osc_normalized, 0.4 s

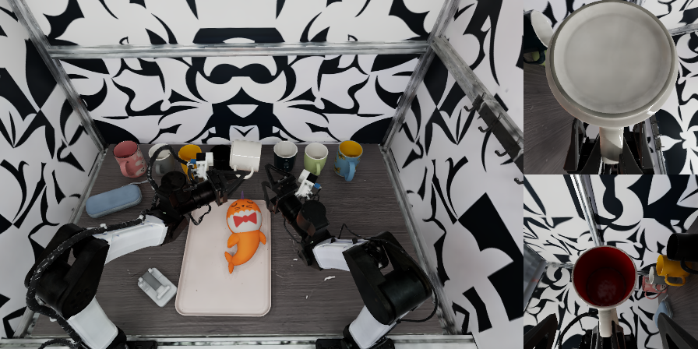R 395 -85 239, 81 56 17, 16 7 -99, 93. L 392 -14 248, 49 -87 2, -17 -8 98, 14. Camera -118 -64 897, 62 -1 -78, -1 -100 0

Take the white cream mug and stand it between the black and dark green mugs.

[0.100, 0.247, 0.020, 0.000, -0.001, 0.002, -1.00, 0.000, 0.000, 0.000, 0.000, 0.000, 0.000, 1.00]
